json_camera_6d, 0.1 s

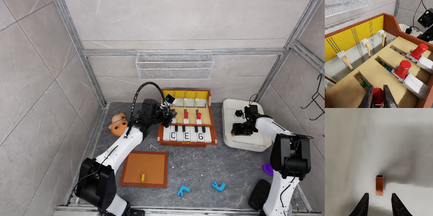R 456 151 978, -8 37 92, 100 2 8, 35. L 57 26 799, 70 -18 69, 65 55 -52, 16. Camera 877, -2 -68 -73
{"right": {"position": [0.456, 0.151, 0.978], "rotation": [-0.011, -0.927, 0.375, 0.997, 0.020, 0.080], "gripper": 0.035}, "left": {"position": [0.057, 0.026, 0.799], "rotation": [0.287, -0.815, -0.504, 0.649, 0.552, -0.524], "gripper": 0.016}}

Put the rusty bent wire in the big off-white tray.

{"right": {"position": [0.444, 0.125, 0.940], "rotation": [-0.017, -0.939, 0.343, 0.996, 0.015, 0.091], "gripper": 0.036}, "left": {"position": [0.057, 0.019, 0.791], "rotation": [0.285, -0.817, -0.502, 0.655, 0.548, -0.520], "gripper": 0.000}}
